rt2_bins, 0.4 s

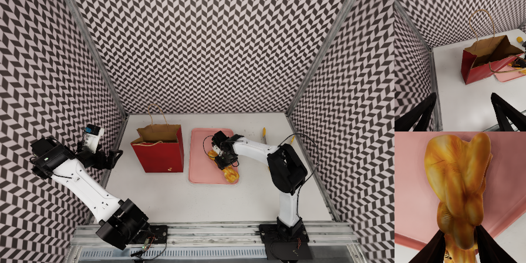R 323 -74 31, 12 4 -99, 52 -85 3, 51. L 238 406 320, 76 -26 -60, -32 -95 2, 93. Camera -131 62 879, 63 1 -78, -1 -100 -1

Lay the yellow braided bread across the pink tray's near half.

0 124 137 128 129 128 184 156 128 128 128 128 128 128 0
